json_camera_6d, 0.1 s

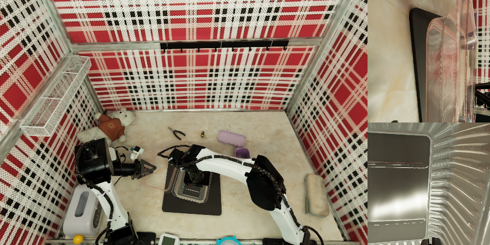R 71 271 869, 19 60 78, 96 4 -27, 4. L -152 226 940, 92 11 39, 38 -53 -76, 47. Camera 899, -3 -66 -75
{"right": {"position": [0.071, 0.271, 0.869], "rotation": [0.194, -0.801, 0.567, 0.962, 0.041, -0.271], "gripper": 0.004}, "left": {"position": [-0.152, 0.226, 0.940], "rotation": [-0.118, -0.842, 0.526, 0.383, -0.528, -0.758], "gripper": 0.047}}

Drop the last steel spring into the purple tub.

{"right": {"position": [0.072, 0.265, 0.867], "rotation": [0.187, -0.811, 0.554, 0.964, 0.044, -0.261], "gripper": 0.002}, "left": {"position": [-0.152, 0.226, 0.940], "rotation": [-0.119, -0.841, 0.529, 0.382, -0.530, -0.757], "gripper": 0.048}}
